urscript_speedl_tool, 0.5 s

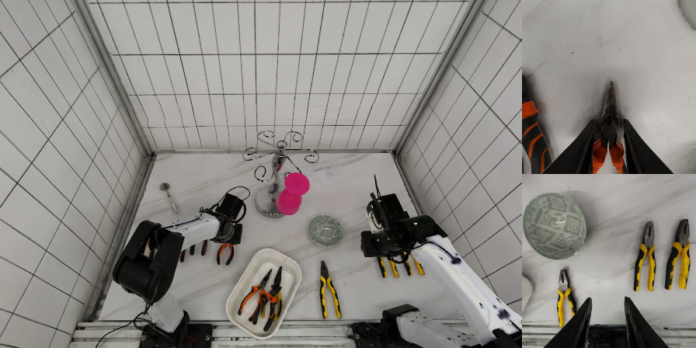R 322 748 344, 0 96 29, 100 0 0, 39. L -118 868 445, 4 95 32, 99 0 -12, 35. Camera 884, -1 76 65, 100 1 0

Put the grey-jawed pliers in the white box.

speedl(in_tool([0.000, 0.000, 0.000, 0.00, 0.00, 0.00]), a=5) # right
rq_move(147) # right
speedl(in_tool([0.006, 0.001, -0.003, 0.00, -0.01, -0.01]), a=5) # left
rq_move(255) # left
